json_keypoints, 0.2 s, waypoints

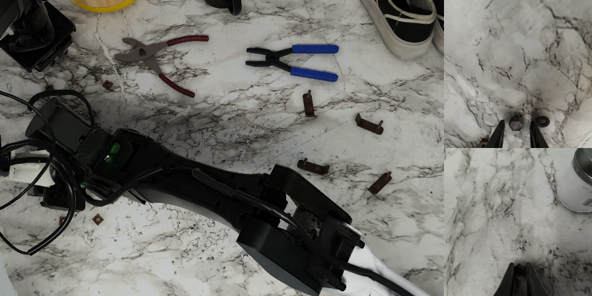R 244 313 17, -5 74 -67, 100 6 0, 12. L 469 317 18, 8 9 -99, 76 -65 0, 27. Camera -1 9 858, 35 2 -94, 1 -100 -1
{"right": {"points": [249.3, 224.3, 97.7, 227.9, 311.8, 16.8, 259.7, 313.8, 16.9]}, "left": {"points": [459.5, 305.8, 136.7, 486.7, 301.6, 17.6, 451.2, 331.8, 17.5]}}

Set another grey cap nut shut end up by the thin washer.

{"right": {"points": [244.8, 210.8, 115.6, 229.4, 298.7, 34.8, 249.3, 300.0, 34.8]}, "left": {"points": [459.0, 306.0, 143.4, 485.8, 301.4, 24.2, 450.4, 332.0, 24.2]}}
